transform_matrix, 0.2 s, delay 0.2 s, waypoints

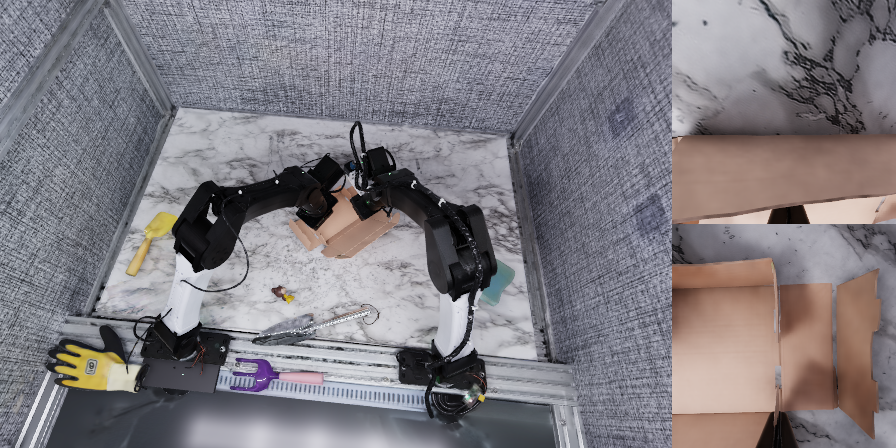R 407 -90 44, 28 26 -93, 65 -76 -1, 1. L 379 15 15, 21 -17 -96, 76 -59 27, 0. Camera -106 -50 915, 46 3 -89, 9 -100 2
right matrix: 0.704 0.653 0.278 0.407 0.601 -0.757 0.256 -0.090 0.378 -0.013 -0.926 0.044; gripper: 0.001
left matrix: 0.615 0.761 0.206 0.379 0.788 -0.590 -0.173 0.015 -0.010 0.269 -0.963 0.015; gripper: 0.000

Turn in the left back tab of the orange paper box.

right matrix: 0.743 0.659 0.115 0.409 0.650 -0.752 0.109 -0.088 0.158 -0.006 -0.987 0.042; gripper: 0.000
left matrix: 0.612 0.779 0.134 0.364 0.790 -0.601 -0.118 0.026 -0.011 0.178 -0.984 -0.008
